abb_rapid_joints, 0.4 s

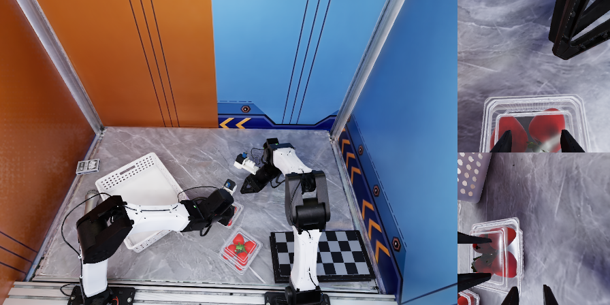R joints 9 121 91 -62 -40 -44, 372 -145 76, -11 62 -77, 76 -45 -47, 22. L joints -57 113 69 -7 -19 -21, 310 -77 57, 59 -34 -73, -50 -87 -1, 43. Camera -141 -108 920, 64 3 -77, 3 -100 -1
T_ROB_R: MoveAbsJ [8.7,120.5,90.9,-62.2,-39.7,-43.9], vmax, fine, tool0;
T_ROB_R: g_MoveTo 22.1;
T_ROB_L: MoveAbsJ [-56.9,112.7,69.1,-6.7,-18.8,-20.6], vmax, fine, tool0;
T_ROB_L: g_MoveTo 43.3;

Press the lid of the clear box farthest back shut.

T_ROB_R: MoveAbsJ [8.7,119.3,90.1,-61.5,-39.0,-41.1], vmax, fine, tool0;
T_ROB_R: g_MoveTo 61.6;
T_ROB_L: MoveAbsJ [-56.9,111.2,69.4,-8.4,-18.8,-20.6], vmax, fine, tool0;
T_ROB_L: g_MoveTo 57.8;
